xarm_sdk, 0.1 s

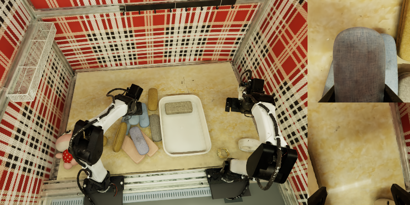R 297 -390 167, 39 -9 -92, -22 -98 0, 92. L 360 149 95, 35 1 -94, 3 -100 0, 61. Camera -115 46 977, 51 -2 -86, -7 -100 -2
right.set_servo_cartesian([296.7, -390.3, 167.5, 179.9, -23.3, -12.5])
right.set_gripper_position(850)
left.set_servo_cartesian([360.2, 149.0, 94.8, -179.8, -20.3, 1.4])
left.set_gripper_position(567)

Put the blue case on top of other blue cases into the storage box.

right.set_servo_cartesian([296.7, -390.3, 167.5, 180.0, -23.3, -12.5])
left.set_servo_cartesian([358.2, 145.6, 118.7, -179.6, -20.2, 0.2])
left.set_gripper_position(186)
